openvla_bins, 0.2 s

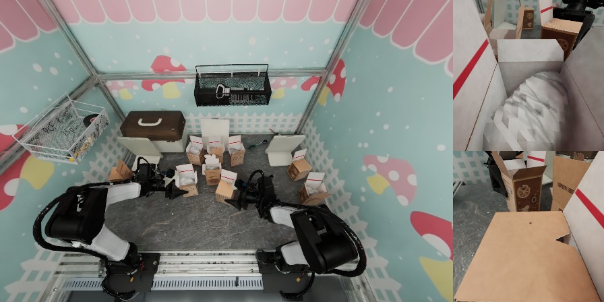R 17 202 747, -90 -2 44, 32 -73 61, 69. L -201 168 774, 94 8 33, 17 74 -65, 69. Camera 795, 0 -63 -77

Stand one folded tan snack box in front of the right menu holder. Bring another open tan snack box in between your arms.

148 120 133 129 143 146 162 141 139 119 129 132 134 170
